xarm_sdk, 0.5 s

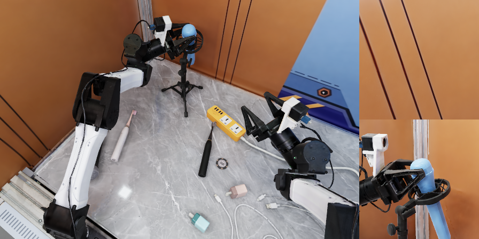R 500 34 231, 40 86 32, 91 -42 -1, 85. L 640 330 272, 66 -67 33, -59 -74 -32, 48. Camera 42 7 709, 51 30 -80, 51 -86 0
right.set_servo_cartesian([500.1, 34.1, 231.3, -2.4, -71.2, -112.3])
right.set_gripper_position(775)
left.set_servo_cartesian([640.4, 329.6, 272.1, -43.7, -62.6, -178.2])
left.set_gripper_position(434)

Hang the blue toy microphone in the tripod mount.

right.set_servo_cartesian([500.1, 34.2, 231.4, -2.2, -71.1, -112.5])
right.set_gripper_position(786)
left.set_servo_cartesian([640.5, 329.7, 268.0, -43.7, -63.7, -178.5])
left.set_gripper_position(36)
